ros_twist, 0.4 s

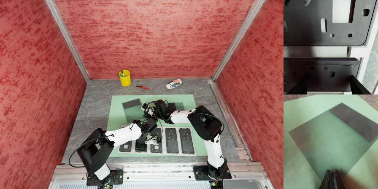R 384 56 19, 35 71 -61, 90 -43 1, 4. L 172 90 32, 0 -2 -100, -100 8 0, 67. Camera -86 87 883, 61 -1 -79, -4 -100 -2

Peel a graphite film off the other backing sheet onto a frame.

right_twist: {linear: {x: 0.000, y: 0.000, z: 0.000}, angular: {x: 0.01, y: 0.00, z: 0.00}}
right_gripper: {position: 0.004}
left_twist: {linear: {x: 0.002, y: 0.001, z: 0.001}, angular: {x: 0.00, y: 0.00, z: -0.01}}
left_gripper: {position: 0.082}
